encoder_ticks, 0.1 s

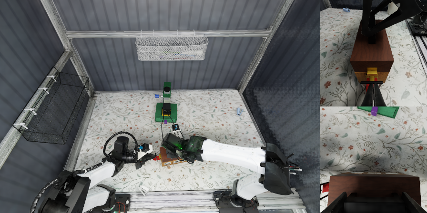R joints 63 89 65 -45 26 48, 219 -30 135, 53 10 -84, 18 -98 0, 80. L joints -20 70 15 16 53 33, 190 92 87, 15 -91 -38, -99 -16 1, 0. Camera -122 54 880, 63 -1 -77, -2 -100 -1
2763,3057,2793,1537,2341,2589,80,1822,2845,2215,2227,2656,2429,0

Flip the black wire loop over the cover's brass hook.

2752,3058,2784,1538,2325,2590,38,1793,2856,2216,2279,2628,2388,0
